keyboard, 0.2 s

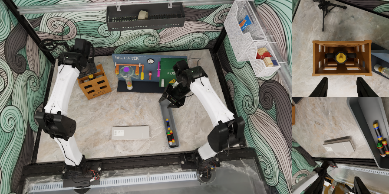R 84 778 363, -51 85 -13, 80 42 -44, 45. L -306 743 532, -17 88 43, 92 -1 39, 47. Camera 992, -1 89 46, 100 1 0

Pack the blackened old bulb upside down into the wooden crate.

R> x1 L> r1
